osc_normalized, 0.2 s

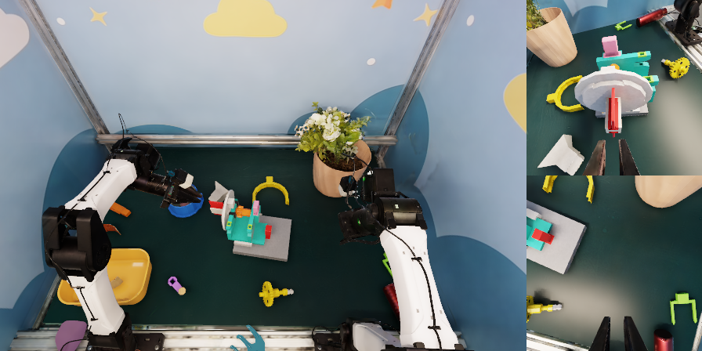R 256 -295 231, 41 10 -91, 26 -97 1, 15. L 360 132 209, -6 -89 -46, -98 15 -16, 14. Camera -117 -63 898, 63 0 -77, 0 -100 0

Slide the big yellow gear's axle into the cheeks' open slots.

[-0.040, 0.069, -0.050, -0.010, -0.018, 0.134, 0.54, 0.005, 0.001, 0.004, -0.002, -0.007, -0.005, 0.71]
